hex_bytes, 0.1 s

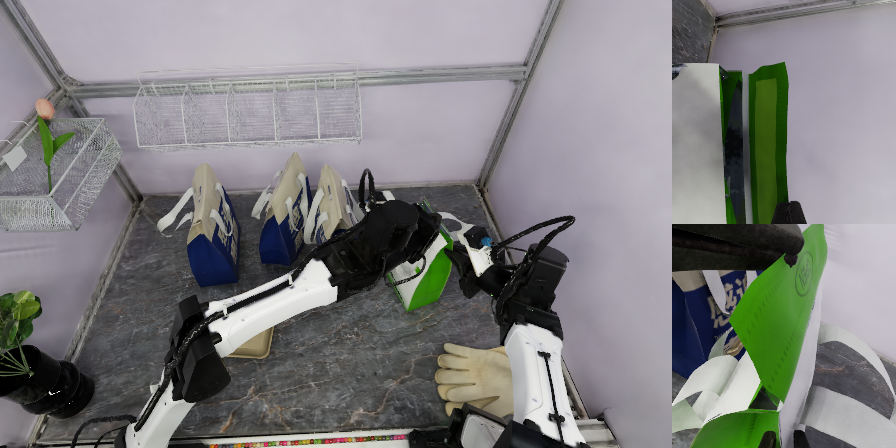R 233 598 422, -51 27 81, 80 -19 57, 8. L 186 520 445, 70 24 68, 26 -96 8, 2. Camera 824, -1 77 64, 100 2 0

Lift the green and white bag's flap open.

800800800800800800ED38047E080E8088047F7FFF
